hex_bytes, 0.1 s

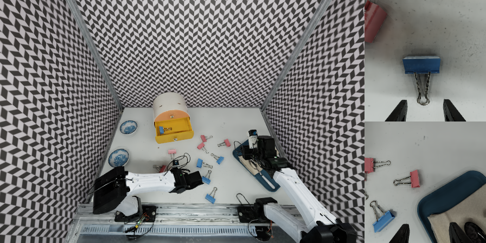R 343 728 396, -7 71 70, 100 0 10, 46. L -29 826 241, -6 94 34, 99 0 17, 40. Camera 880, -1 78 63, 100 1 0

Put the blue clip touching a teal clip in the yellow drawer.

8008008008008008008157FF7FF8048008008008FB
